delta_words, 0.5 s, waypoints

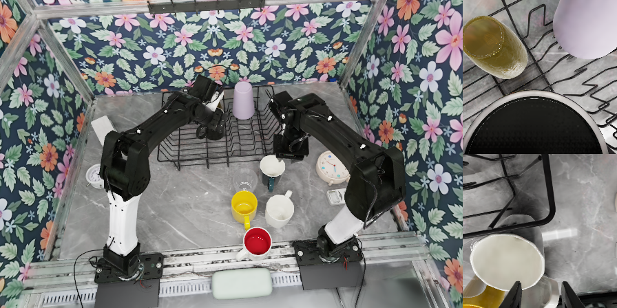R 163 732 439, 0 100 2, 99 0 -10, 37. L -79 752 618, 23 85 47, 89 1 -45, 82. Camera 885, -1 85 53, 100 2 0

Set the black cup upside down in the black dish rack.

R left 1 near 2 tipnear 1 close 1 L right 1 up 2 away 1 tipright 1 close 41
